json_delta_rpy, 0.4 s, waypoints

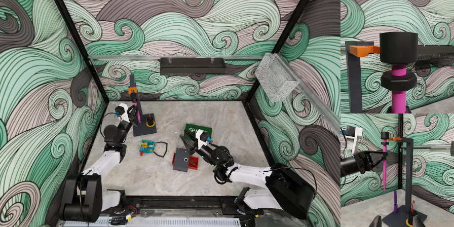R 256 -12 274, 60 76 26, 79 -62 0, 33. L 384 227 331, 87 -39 29, -41 -91 2, 11. Camera -123 49 879, 64 1 -77, 0 -100 0

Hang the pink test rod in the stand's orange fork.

{"right": {"position": {"x": 0.0, "y": 0.0, "z": -0.1}, "rotation": {"roll": -0.1, "pitch": 0.1, "yaw": -0.3}}, "left": {"position": {"x": 4.3, "y": 2.0, "z": 10.8}, "rotation": {"roll": 0.5, "pitch": -2.0, "yaw": 1.0}, "grip": 0.00}}
